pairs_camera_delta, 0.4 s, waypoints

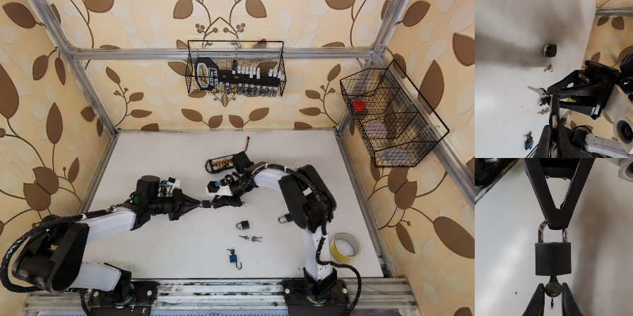R -81 170 914, -76 55 33, -30 -76 57, 15. L -148 163 876, 84 6 54, 41 -72 -56, 3. Camera 892, -1 -63 -78

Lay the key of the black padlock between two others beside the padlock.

R: position x=+3 y=+2 z=+4 rotation rx=+3.5 ry=+1.1 rz=+2.0 grip=-15 | L: position x=+0 y=+3 z=+0 rotation rx=-1.0 ry=-0.8 rz=+0.0 grip=-3
